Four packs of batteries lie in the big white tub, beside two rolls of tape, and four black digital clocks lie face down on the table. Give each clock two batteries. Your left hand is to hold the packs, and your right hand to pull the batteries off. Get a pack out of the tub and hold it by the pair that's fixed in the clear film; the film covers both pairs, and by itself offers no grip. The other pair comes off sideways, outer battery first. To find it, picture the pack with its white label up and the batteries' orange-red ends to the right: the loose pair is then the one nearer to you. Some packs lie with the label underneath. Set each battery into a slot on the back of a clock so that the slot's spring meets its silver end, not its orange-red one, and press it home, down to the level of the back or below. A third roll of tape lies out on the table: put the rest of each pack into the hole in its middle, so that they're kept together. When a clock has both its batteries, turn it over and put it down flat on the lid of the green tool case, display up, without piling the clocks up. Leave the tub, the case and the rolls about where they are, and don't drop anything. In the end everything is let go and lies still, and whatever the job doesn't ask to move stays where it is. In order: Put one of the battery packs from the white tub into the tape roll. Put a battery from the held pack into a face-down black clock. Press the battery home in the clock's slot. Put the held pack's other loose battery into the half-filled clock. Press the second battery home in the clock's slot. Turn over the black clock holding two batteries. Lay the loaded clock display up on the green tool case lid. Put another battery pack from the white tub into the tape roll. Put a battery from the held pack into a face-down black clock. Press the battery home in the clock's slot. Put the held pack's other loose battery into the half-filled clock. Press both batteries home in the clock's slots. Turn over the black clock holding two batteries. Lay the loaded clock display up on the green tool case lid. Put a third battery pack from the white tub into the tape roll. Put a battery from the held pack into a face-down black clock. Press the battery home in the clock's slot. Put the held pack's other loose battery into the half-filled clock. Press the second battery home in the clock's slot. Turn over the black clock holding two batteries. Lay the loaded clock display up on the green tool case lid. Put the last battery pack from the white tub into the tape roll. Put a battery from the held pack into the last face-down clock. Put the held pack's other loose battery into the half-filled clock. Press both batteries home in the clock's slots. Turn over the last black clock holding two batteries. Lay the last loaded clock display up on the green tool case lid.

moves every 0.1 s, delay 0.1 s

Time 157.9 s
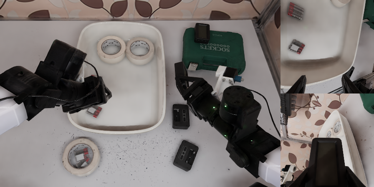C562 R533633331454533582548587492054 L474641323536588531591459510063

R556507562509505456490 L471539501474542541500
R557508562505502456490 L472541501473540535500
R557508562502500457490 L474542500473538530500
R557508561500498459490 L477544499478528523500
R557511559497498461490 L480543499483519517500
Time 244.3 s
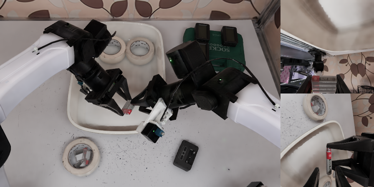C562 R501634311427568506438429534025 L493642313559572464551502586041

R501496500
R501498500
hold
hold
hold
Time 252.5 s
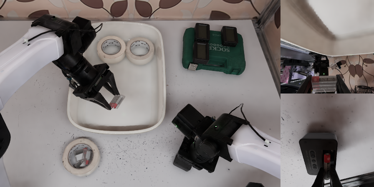C562 R542672287498600501589502454008 L484644318559572464550502586041

R500502506503499498493
R500501506503500499493
R500501505503500499493
R500501503
R499501502
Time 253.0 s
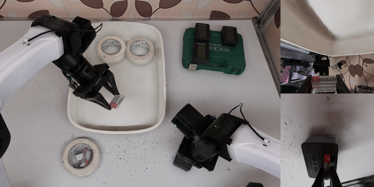C562 R543672288499600503589502454008 L484644318559572464550502586041

R499501501
R499501501
R499501501
R499501501
hold
hold
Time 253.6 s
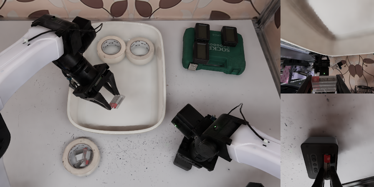C562 R543673289499600504589503454008 L484644318559572464550502586041

hold
hold
hold
R499500499499499500514
R500500499499499500507
R500500500499500500505
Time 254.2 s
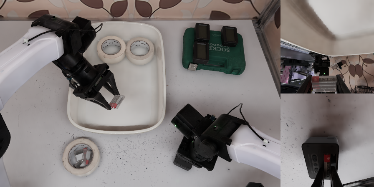C562 R543673289499600505589503454014 L484644318559572464550502586041

hold
hold
hold
hold
R501495498499500499500
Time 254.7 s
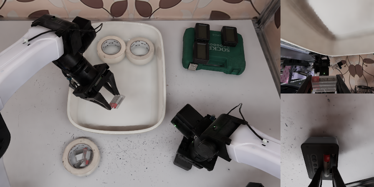C562 R543673289499600505589503454015 L484644318559572464550502586041

R503491496498500498500
R500488496499500499500
R496487497501500501500
R495489498
R496491500
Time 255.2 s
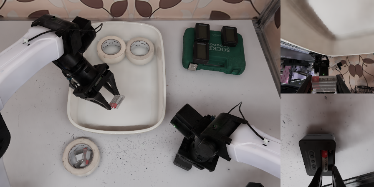C562 R543672288501600503589500455015 L484644318559572464550502586041

R497493501
R497493502
R497494502
R497494502
R497495502
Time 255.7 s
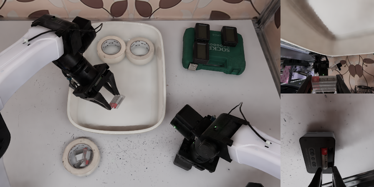C562 R543671287501600503589501455015 L484644318559572464550502586041

R498496501
hold
hold
hold
hold
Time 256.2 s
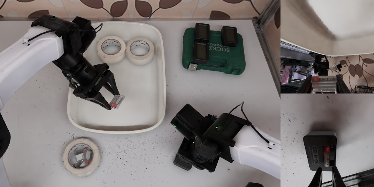C562 R542669288500600504589502454015 L484644318559572464550502586041

hold
R500500501501500500491
R500500501501500500491
hold
hold
hold
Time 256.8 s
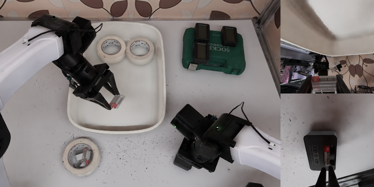C562 R542669288500600504589502454003 L484644318559572464550502586041

hold
R500505500
R500509498
R501511498
R503514496498500499500
R505514497499500498500
R506514499499500497500
R510518497498500494500
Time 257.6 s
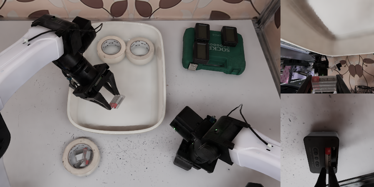C562 R542671288499600506589504454003 L484644318559572464550502586041

R513521495497501492500
R519525487493501489500
R526531480490500485500
R524526481490500487500
R524524481491500488500
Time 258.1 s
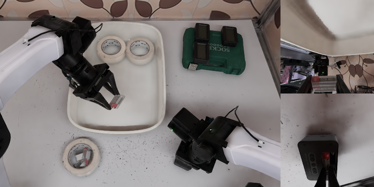C562 R543674288502600505589500454003 L484644318559572464550502586041

R523524482492500489500
R523524482492500489500
R523523482492500489500
R523523482492500489500
R523524482492500489500
R523524482492500489500
R511508491497500497500
R499492500501500505500
R501492497500500504500
R504492495498500502500
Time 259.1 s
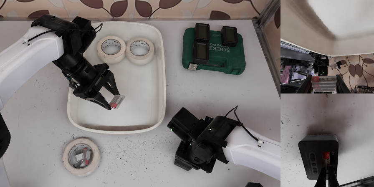C562 R542673288502600505589501454003 L484644318559572464550502586041

R504486491495500500500
R503480490493500500500
R486464501496501509507
R472455510498502518507
R457446520500502528512
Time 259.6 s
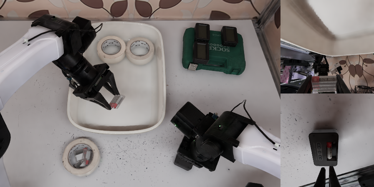C562 R540664289496600506588506453007 L484644318559572464550502586041

R448441526502501536508
R444438530505497540512
R441435534509495543508
R440439537512491540505 L507501498
R439442539513489537500 L513502497500499499490
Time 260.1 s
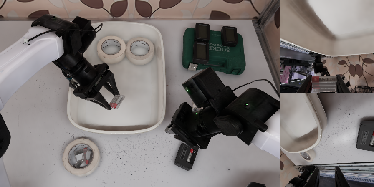C562 R525644299461591512578539451024 L484644318559572464550502586041

R441458537512488529500 L519500490
R442475536510488522500 L522498485498499500490
R454494527506490514500 L518494485
R464505520504491508500 L514488488500499499490
R475504512503493506500 L506488494
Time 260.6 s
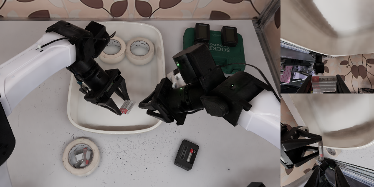C562 R506634312435575514566565461024 L492645315558572462552503585041

R482501508503494505500 L501489497
R487496506503495505500 L500490498
R489494504503496505500 L499491497
R489494504503496505500 L499491497
R490495503503496505500 L499491497
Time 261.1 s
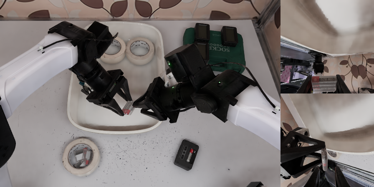C562 R503636313434574513566565462024 L493644314558572462552503586041

R490495503502496505500 L499492497
R491496503502496504500 L500496498
R492497503502496504500
R494498502502497503500
R497497501
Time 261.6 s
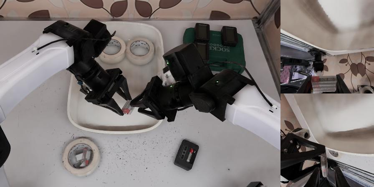C562 R501635314432572512565567465024 L493642313559572464551501586041

R499498501
hold
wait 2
R500501502
R499502503
R497504504
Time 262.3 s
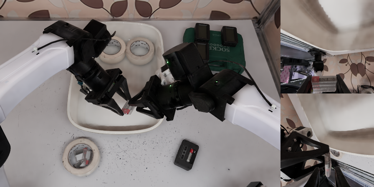C562 R500634314430571512564569467024 L493642313559572464551501586041

R496505505
R496505505
R497504504
R498503503
R499502502
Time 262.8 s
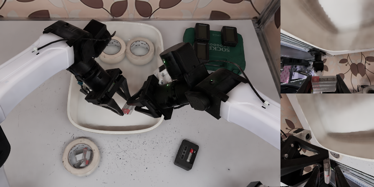C562 R499636315430571512564569467024 L493642313559572464551501586041

R499502501
R500503500
R500503500
R500503499
R500503499
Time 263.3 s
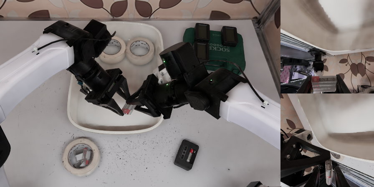C562 R498636316430570512564569467024 L493642313559572464551501586041

R501503499
R501503499
R501503499
R501503499
R501503500
R501503500
R501503500
R501502500
R501502500
hold
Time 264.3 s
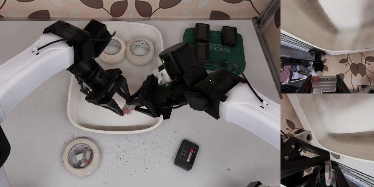C562 R498637316430571512564569467024 L493642313559572464551501586041

hold
hold
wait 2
R500500500500500500476
R500500500500500500476
R500499500500500500492
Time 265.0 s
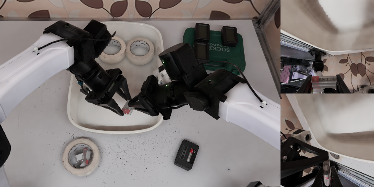C562 R498637316431571512565568466009 L493642313559572464551502586041

R499498500500500500493
R499498500500500500493
R500498500500500500493
R504497499499501500493 L498501503
R507496498499502499493 L496502506501499500490
R515491493498502498493 L493506509501497500490
R522485488497503498493 L490510511502496499490
R533475480496505497493 L482519515502493501490
R543465475496507496493 L471527521504491504490
R562476469494512487493 L447525512505488518490
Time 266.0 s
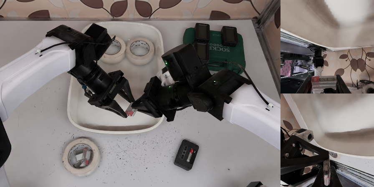C562 R501636314433573512566566465008 L496642311566563460551500586041

R580490465491518479493 L423525503506485533490
R581516464489516466493 L427503480509489536490
R580539462484513455493 L437485462513494538490
R576551466483508449493 L440490458517496540490
R573551471486504448493 L439502461519496541490
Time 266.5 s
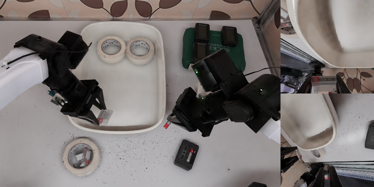C562 R527636304460591514575541448008 L474647306545586474538508592041

R561552476489499454493 L447526471521497538490
R553555478492497459493 L457541482524499534490
R541552480493496470493 L471550490521502525490
R529547484496496479493 L481550497519503518490
R519534490498498488493 L488536503514501511490
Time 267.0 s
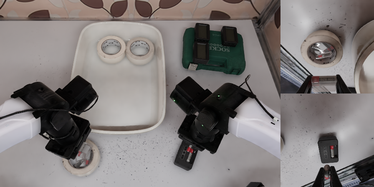C562 R543657296506600502586496449008 L460657289508599487541509591041

R513526493499498492493 L491523505509500507490
R510515495500499495493 L495509509507498503490
R509509494499499495493 L495504509506498502490
R509504495499500495493 L494501507505498503490
R509502495499500495493 L494500506504498503490
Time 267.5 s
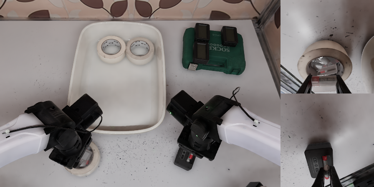C562 R546667294514599500586488451008 L458668287500600493543506590041

R510501494498500495493 L494499505504498503490
R510500494498500495493 L494499505503499503490
R510500493498500495493 L494499504503499502490
R510500494498500495493 L496499503
R510500493498500495493 L497499501
